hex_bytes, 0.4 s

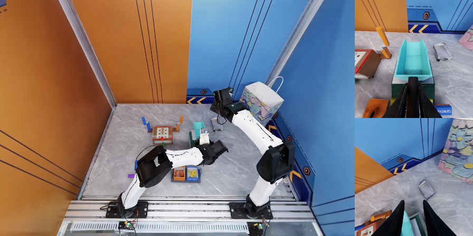R 238 616 604, 13 64 76, 91 23 -35, 35. L 140 757 466, -4 50 87, 100 0 5, 19. Camera 879, 0 76 64, 100 0 0

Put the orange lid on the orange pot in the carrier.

8008008008008008009C37FF7FE7E080480780C963
